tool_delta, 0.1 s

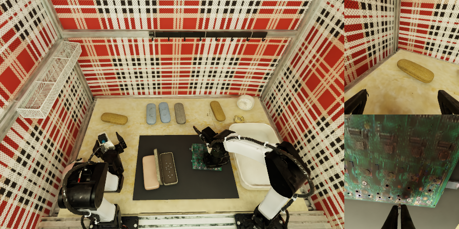R 209 856 377, 0 100 -1, 100 0 9, 3. L -300 758 470, -42 7 90, 90 -8 43, 92. Camera 895, 1 77 64, 100 -1 0

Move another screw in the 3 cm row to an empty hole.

R502499507500500500497 L500500500
